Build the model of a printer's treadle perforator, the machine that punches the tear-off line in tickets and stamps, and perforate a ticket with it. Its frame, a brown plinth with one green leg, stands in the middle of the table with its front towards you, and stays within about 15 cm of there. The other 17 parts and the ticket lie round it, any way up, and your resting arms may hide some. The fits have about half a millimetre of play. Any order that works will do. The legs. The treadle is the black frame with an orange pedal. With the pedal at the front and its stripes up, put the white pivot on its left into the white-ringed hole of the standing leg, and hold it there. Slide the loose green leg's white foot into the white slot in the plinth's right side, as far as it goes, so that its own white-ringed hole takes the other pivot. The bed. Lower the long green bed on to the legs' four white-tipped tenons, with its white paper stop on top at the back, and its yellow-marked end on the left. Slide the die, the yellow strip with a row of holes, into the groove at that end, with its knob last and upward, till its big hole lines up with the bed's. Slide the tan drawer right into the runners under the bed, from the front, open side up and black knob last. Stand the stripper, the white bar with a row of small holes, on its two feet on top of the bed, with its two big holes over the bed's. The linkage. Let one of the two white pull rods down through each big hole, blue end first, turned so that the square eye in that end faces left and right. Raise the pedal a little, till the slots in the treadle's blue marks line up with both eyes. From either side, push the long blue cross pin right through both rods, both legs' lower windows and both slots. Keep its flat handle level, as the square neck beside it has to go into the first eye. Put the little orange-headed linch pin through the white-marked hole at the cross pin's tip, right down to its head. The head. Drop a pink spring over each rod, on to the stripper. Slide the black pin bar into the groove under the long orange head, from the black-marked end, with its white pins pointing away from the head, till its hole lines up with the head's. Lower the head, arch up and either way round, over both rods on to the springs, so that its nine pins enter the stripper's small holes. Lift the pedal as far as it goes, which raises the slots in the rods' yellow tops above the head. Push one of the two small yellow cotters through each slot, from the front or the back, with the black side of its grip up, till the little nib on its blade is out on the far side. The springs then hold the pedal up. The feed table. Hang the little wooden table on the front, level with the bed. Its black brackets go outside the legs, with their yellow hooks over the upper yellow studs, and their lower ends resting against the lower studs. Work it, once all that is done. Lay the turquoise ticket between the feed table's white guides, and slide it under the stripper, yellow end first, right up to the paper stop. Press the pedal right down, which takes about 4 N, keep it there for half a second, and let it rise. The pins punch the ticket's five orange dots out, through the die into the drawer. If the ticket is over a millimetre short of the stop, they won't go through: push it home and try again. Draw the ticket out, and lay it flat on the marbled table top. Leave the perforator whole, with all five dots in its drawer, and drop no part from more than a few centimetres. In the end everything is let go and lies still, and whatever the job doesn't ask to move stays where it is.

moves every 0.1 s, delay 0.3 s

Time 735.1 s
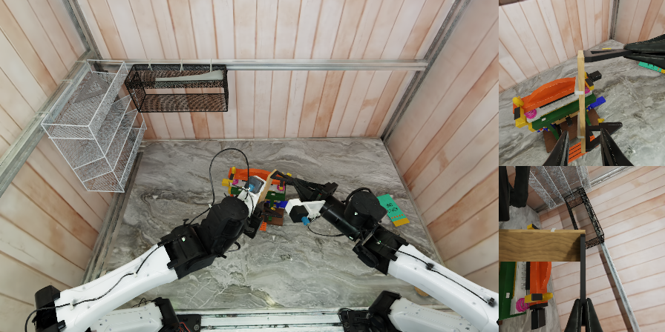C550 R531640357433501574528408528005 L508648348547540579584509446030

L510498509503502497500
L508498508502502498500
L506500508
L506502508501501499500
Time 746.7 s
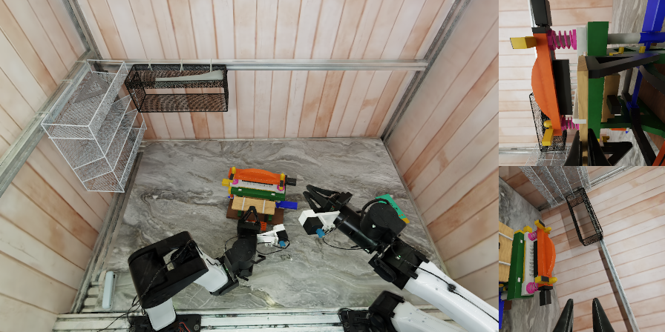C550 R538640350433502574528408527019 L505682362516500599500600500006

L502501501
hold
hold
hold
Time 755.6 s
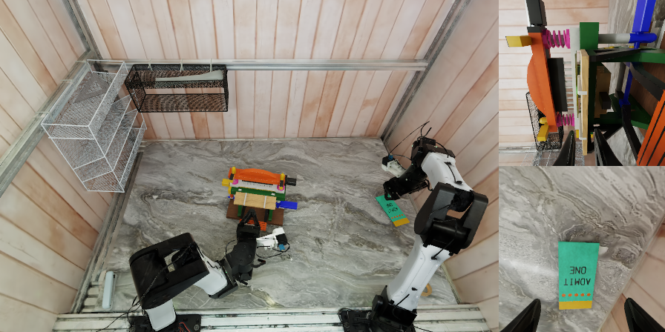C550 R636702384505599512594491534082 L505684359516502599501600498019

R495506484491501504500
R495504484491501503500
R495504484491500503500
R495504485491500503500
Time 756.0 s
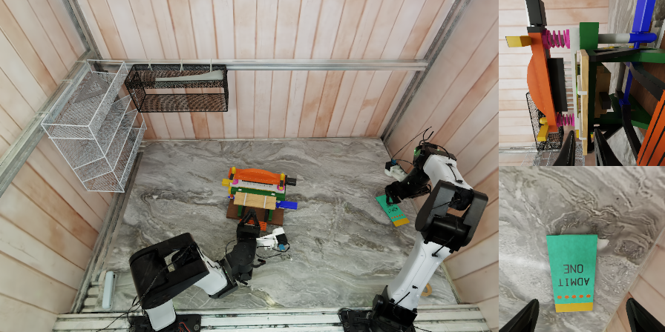C550 R639706382504600507595494529084 L505684359516502599501600498019

R495504486492500503500
R495503488494500503500
R496502490495500502500
R498501494497500502500
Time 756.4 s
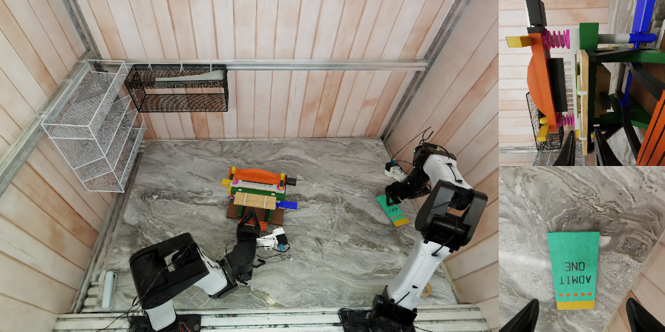C550 R638706381503600504596496529084 L505684359516502599501600498019

R499500497
hold
hold
hold
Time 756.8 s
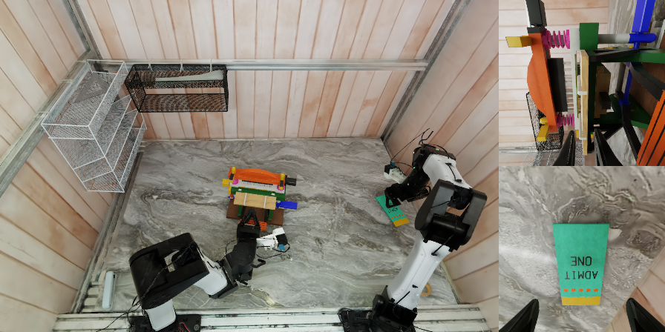C550 R637706379501600500596499529084 L505684359516502599501600498019

hold
R501509505502500499500
R501516508503500498500
R501521509503500498500
R499524506
R499522504
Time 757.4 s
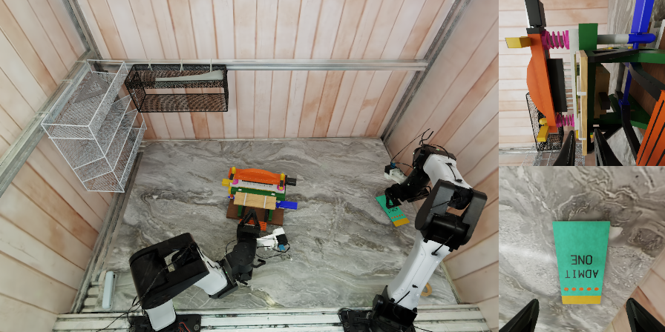C550 R638707379501600500596499529084 L505684359516502599500600498019

R499518502
R499514500500500500500
R498513498
R496514497498500501500
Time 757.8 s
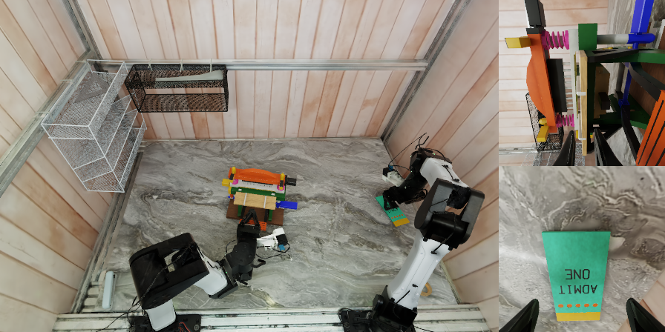C550 R638712380502600501596498529084 L505684359516502599500600497019

R495514495
R495513496
R496510496
R496507498
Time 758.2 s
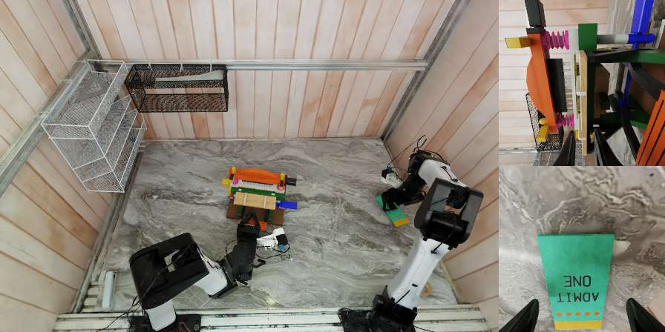C550 R638715380502600501596498529084 L505684359516502599500600497019

R497505499
R497505499
R497505498
R497505498
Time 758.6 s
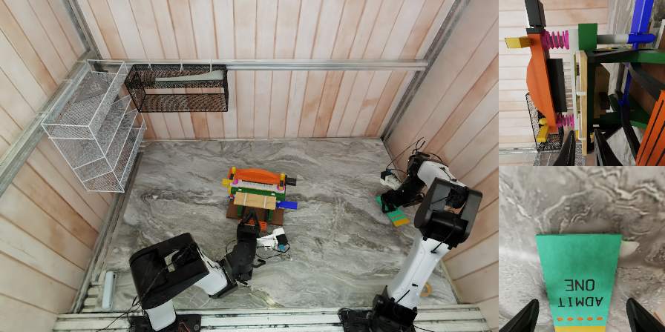C550 R638716379501600500596499529084 L505684359516502599500600497019

R497504498
R498502500
hold
hold
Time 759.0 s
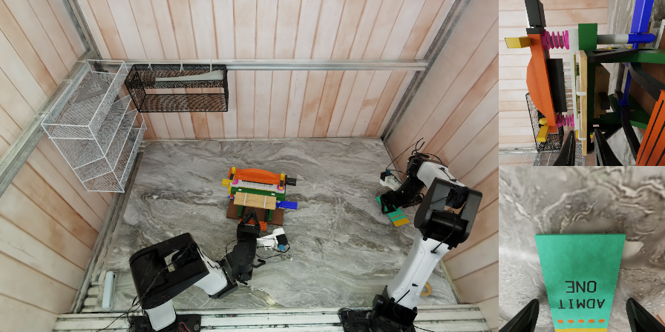C550 R637717378501600500596499529084 L505684359516502599500600497019

R499500500499500500478
R499500500499500500478
R499500500499500500488
hold
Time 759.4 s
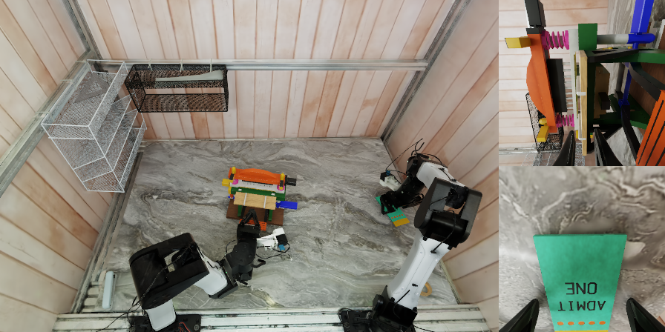C550 R638718379501600500596499528080 L505684359516502599500600497019

hold
hold
R501500501500500500460
R501499501500500500460
R501499501500500500463
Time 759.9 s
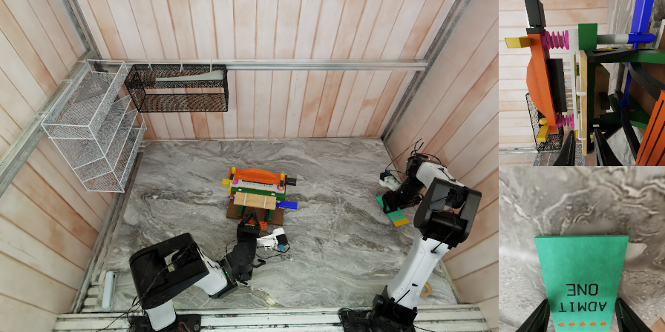C550 R637718379501600500596499528063 L505684359516502599500600497019

R501500501500500500463
R501499500500500500463
hold
hold
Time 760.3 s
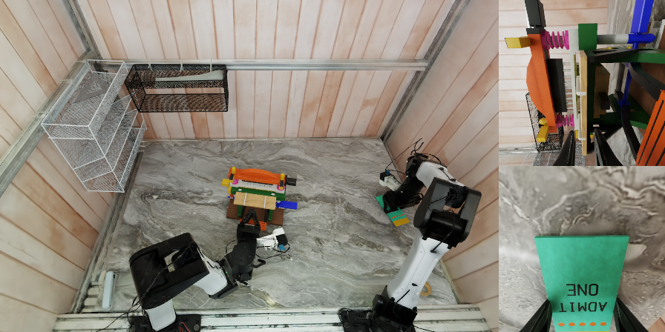C550 R637718379501600500596499528059 L505684359516502599500600497019

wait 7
R500491500
R500481500
R500474500
R500470499
R499477498
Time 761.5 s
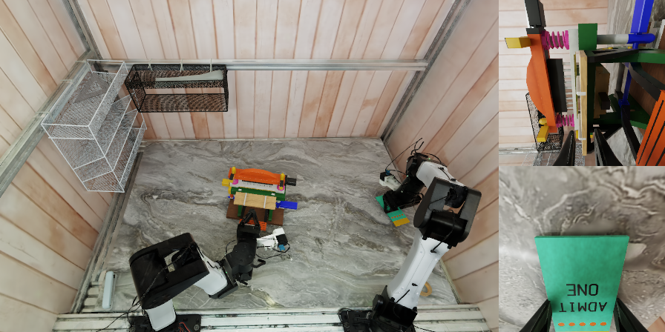C550 R637717379501600499596499528059 L505684359516502599500600497019

R498483497
R498487497
R499488499
R500488500503500498490
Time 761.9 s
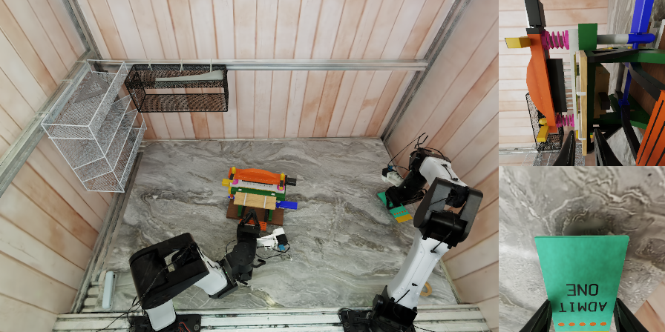C550 R638712379501600498596500528059 L505684359516502599500600497019

R500488501503500498490
R500488501503500498490
R500492500
R499498499
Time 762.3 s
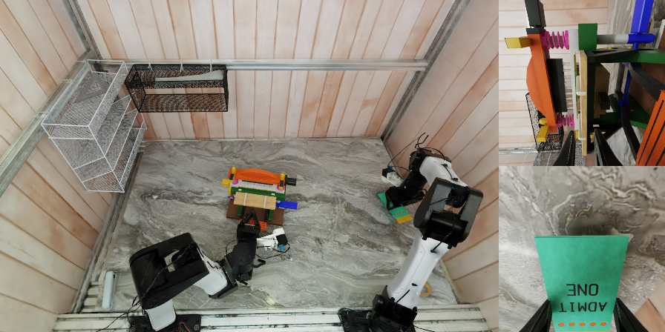C550 R637711379500600498596500528059 L505684359516502599500600497019

R499503499
R499504498
R499503499
R499502499
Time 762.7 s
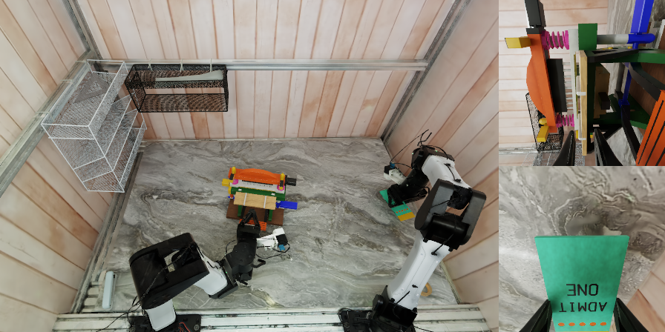C550 R638708379502600500596498528059 L505684359516502599500600497019

R499502500
hold
hold
hold
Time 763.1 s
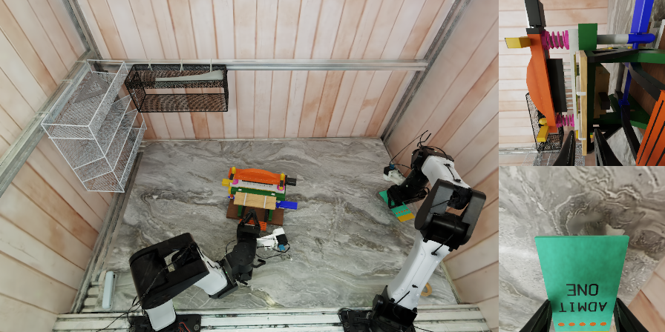C550 R637709379502600500596498528059 L505684359516502599500600497019

hold
R493490494499499502490 L499498500499501496500
R486478488498498504490 L498497500498501492500
R478459487501496504490 L497496499497502488500
R472441489506495504490 L497494498496503486500
R466429492511493504490 L498495498495504486505
R462425493515492505490 L498496498495504486505
R455428492517489507490 L498498499494504485500
R449431490517487509490 L497501500493504485500
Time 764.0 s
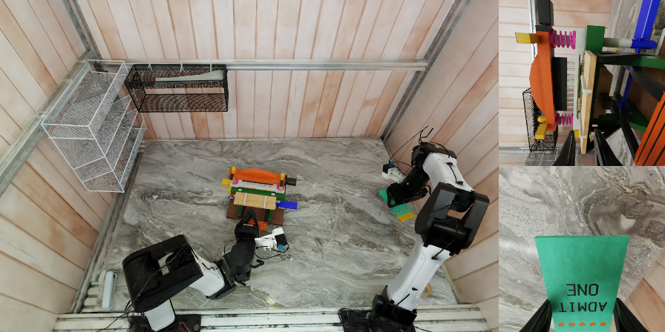C550 R632699375500600500595500531059 L505683358519503598509599495020

R444433497523484509490 L497503500491504481500
R441433505529481510490 L497504499489504477500
R438429519540477508490 L499509497485505475506
R437426531548473506490 L500513495482506475506
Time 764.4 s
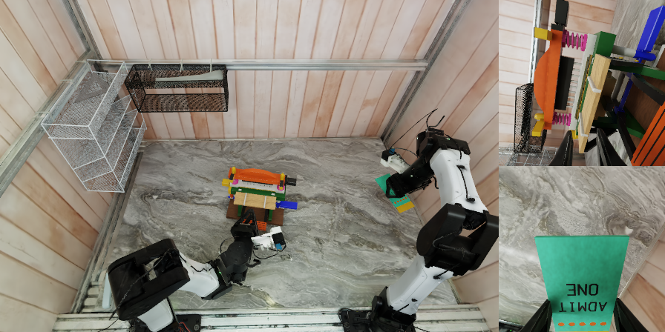C550 R618676372495599516592498540059 L504682357523505597523597490023

R436428535551471505490 L502518492476508472507
R436428538552469505490 L503522489472509470500
R435431535551468505490 L502518487469508466507
R435430532551468504490 L501513486468507463505
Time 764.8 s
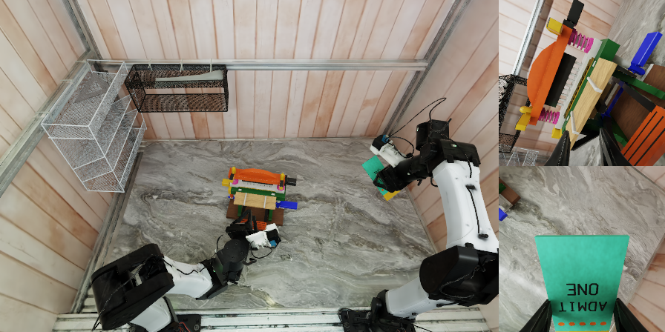C550 R599656373483587547581486556059 L504682356530511595543587476030

R434431526552467504490 L499508486466505461507
R434429521554467504490 L499506485465503460505
R435431513555467504490 L499504485463502460507
R435431506556467504490 L499502484462501460505
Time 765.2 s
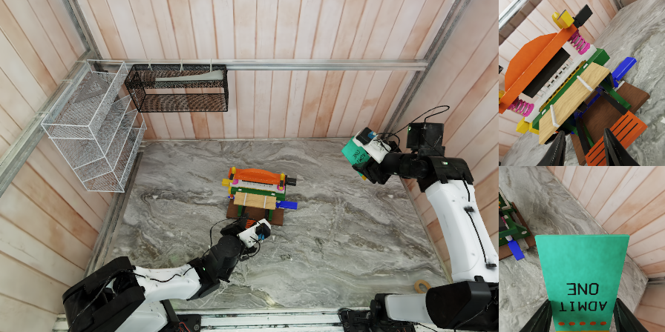C550 R579642379461561569563463568059 L504684353543522588566559453038

R437435495557468504490 L499496485461500460508
R438437487558468505490 L500489485462499460505
R441444475558468505490 L502482485462498460507
R444449467559469506490 L504476486462498460505
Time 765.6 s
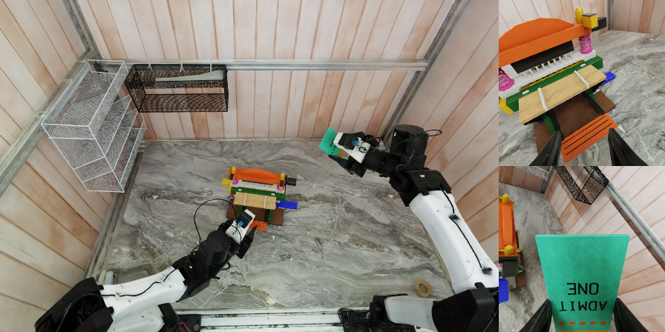C550 R559633383436530571544439566059 L502682349554530579580511441047

R448468462556470506490 L504472486461498461508
R452487460551472505490 L503470486461498462506
R458507460543475504490 L503467485460498463508
R464517460536478504490 L503465484460498463505
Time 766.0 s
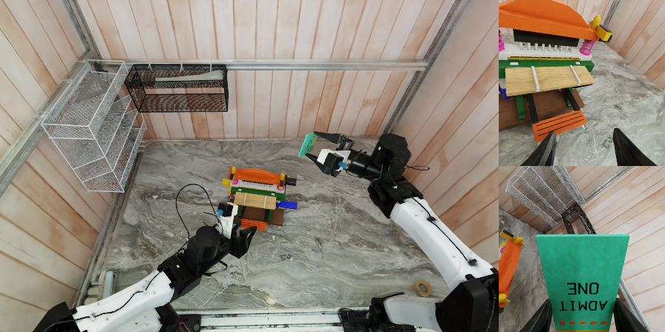C550 R540626376415499553529416546059 L502677344564533569576459449057

R471524464527481503490 L504460485460498464509
R476528469520483501490 L505456486460498465507
R483525476515487500490 L507450491464498468510
R487523481511489500490 L507447496468498471507
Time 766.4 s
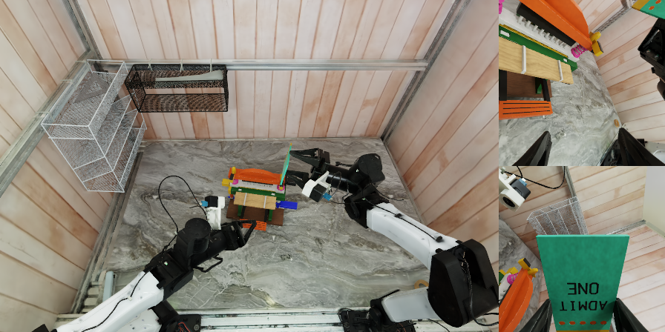C550 R525635366404486525521406528059 L502668341574531560555420475067

R493511488509493501490 L513451498476502479510
R497502493508496502490 L518456499483506486507
R500495496508499502490 L522466501487507491507
R500495498507500502490 L522474503489507493500
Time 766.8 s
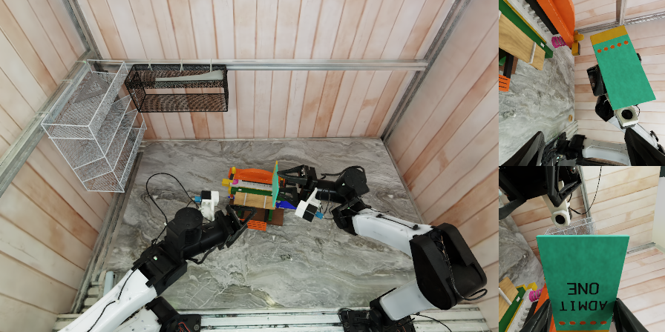C550 R519646359401487510515404525059 L504652338581525553527404505080

R500496499506500502490 L515483502492504495500
R500495499505500502490 L508486499496503497500
R500496499505500502490 L503487498499502497500
R500498500503500501490 L502488499
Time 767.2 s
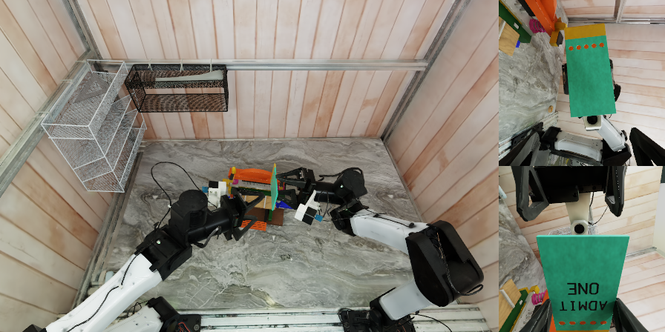C550 R518647358401487508515404523059 L509644340585525546518403518088

L502489499
L501489500
L501490500
L501494500
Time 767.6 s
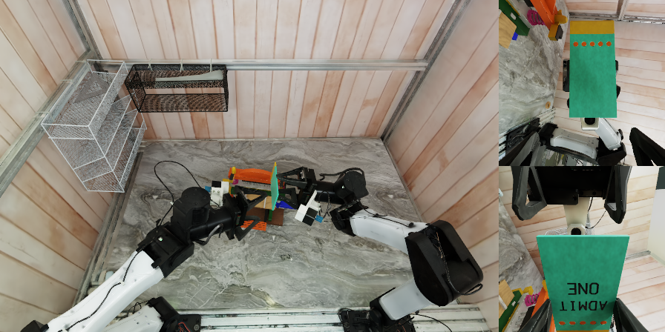C550 R518646357401485507516403519059 L511643340586525544517404521088

hold
hold
hold
hold
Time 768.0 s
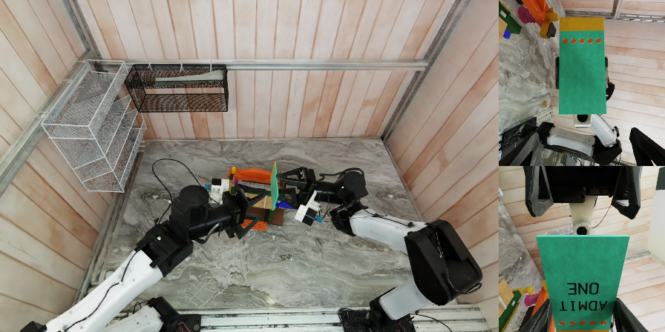C550 R518646357401485507516403518059 L511641339587523543516403520088

hold
L507500505502499499500
L512499509503499499500
L515498512504498498500
L514496512504497497500
L511491511505497497500
L508490509505497497500
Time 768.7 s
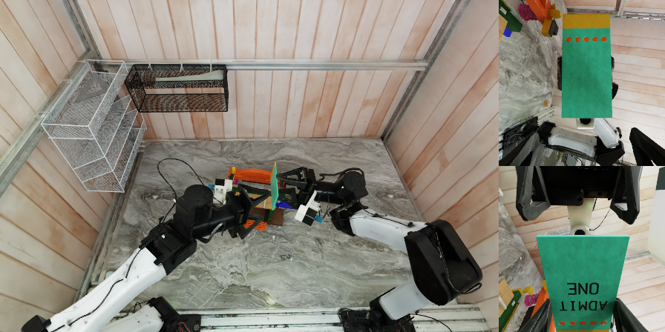C550 R518646357401485507516403518059 L513643340587525542517404521088

L507492508504498497500
L506494507503498498500
L507495506502499498500
L507496505
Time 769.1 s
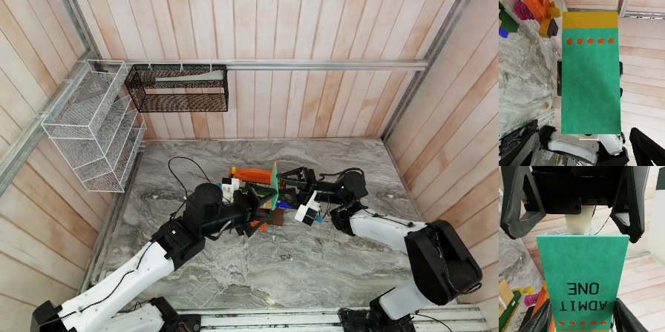C550 R518646357401485507516403518059 L517644342587525542518404521088

L505494504502498498500
L503493504503498498500
L501492504503498498500
L500492504503498498500
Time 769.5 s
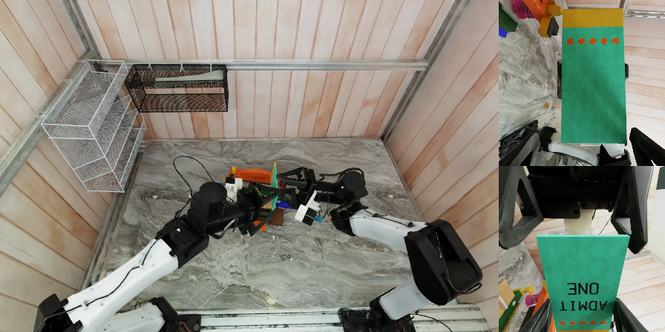C550 R518646357401485507516403519059 L519645343587526541518404521088

L500492504503498498500
L500492504503498498500
L500493504503498498500
L500495503
L500497501
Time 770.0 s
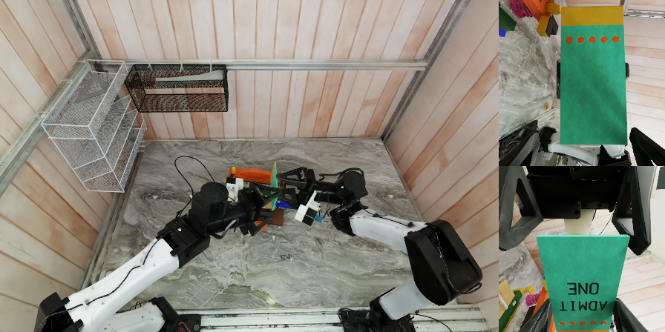C550 R518646357401485507516403519059 L519645343587525542518404521088

hold
hold
L500501500499500500475
L500501500499500500475
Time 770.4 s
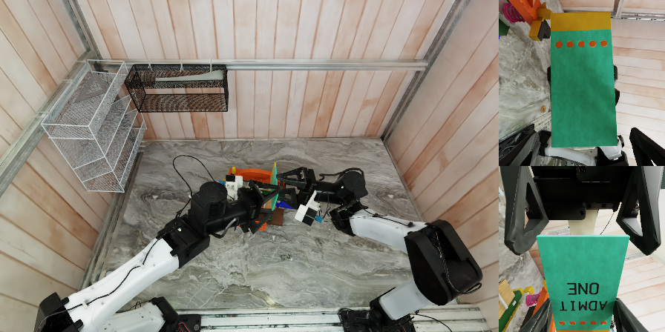C550 R518646357401485507516403519059 L519643344587523544516403519088

L500501500499500500486
hold
hold
hold
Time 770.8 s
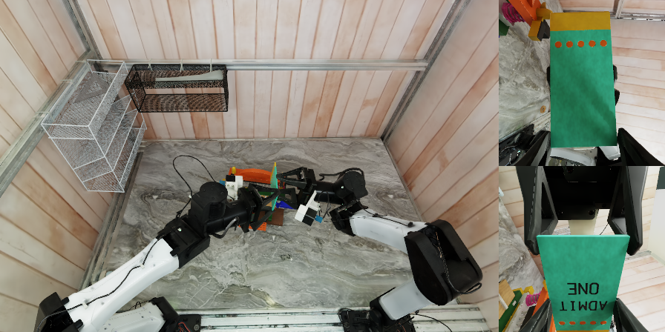C550 R518646357401485507516403519059 L519643344587523544516403519064

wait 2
L500501499500500500460
L500501499500500500460
L500500499500500500463
L500500499500500500463
L500500499500500500463
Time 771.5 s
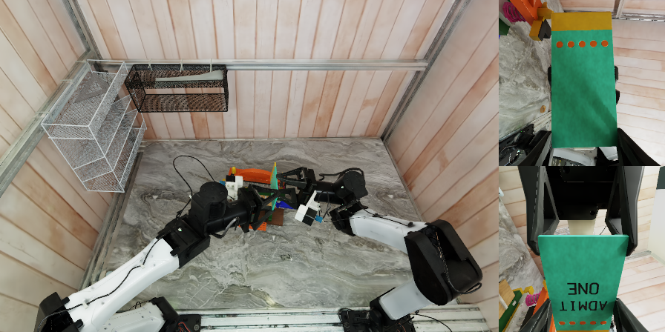C550 R518646358401485507516403519059 L519643344587523544516403519059

hold
hold
hold
hold
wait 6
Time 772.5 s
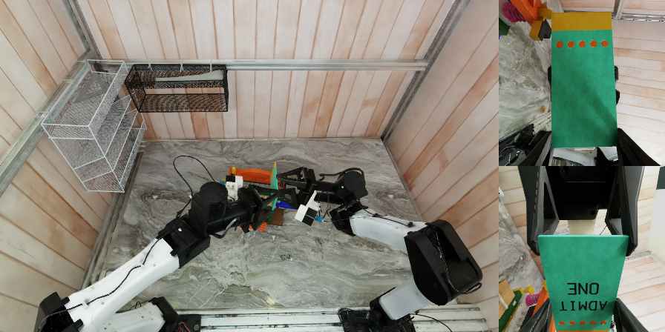C550 R518646357401485507516403519059 L520643344587523544516403519059

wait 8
R500500500500500500515
R500500500500500500515
R500500500500500500514
hold
hold
L500502501
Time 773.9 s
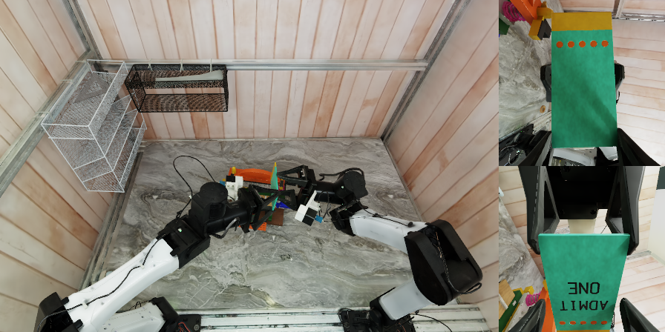C550 R518646357401485507516403519072 L520643344587523544516403519059

L500502501
L500502501
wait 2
R508502500
R514502500
R518503498
R516504497
R514504494
R512503492
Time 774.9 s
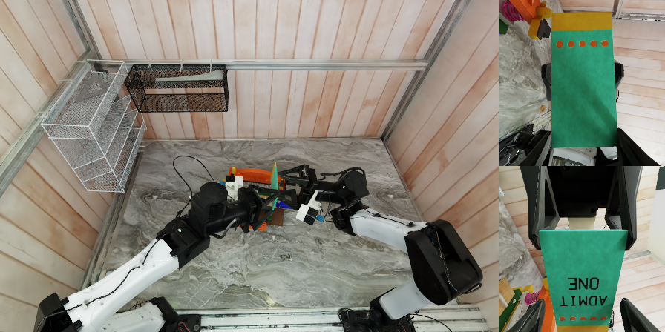C550 R520646358401485507516403518073 L520643344587523544515403519059

R512503493
R512502493
R512501493
R512502493
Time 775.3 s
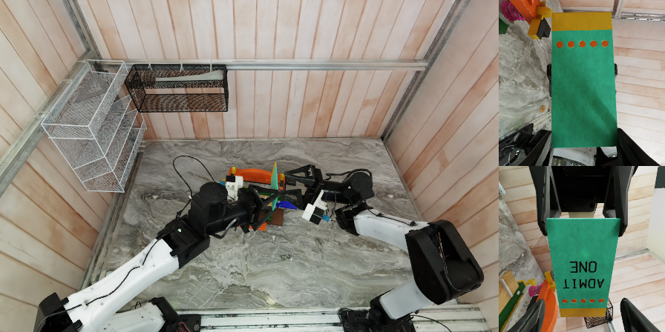C550 R524647359401485507516403519073 L520643344587522544515403519059

R510502493
R507501493
R504501493
R503501493
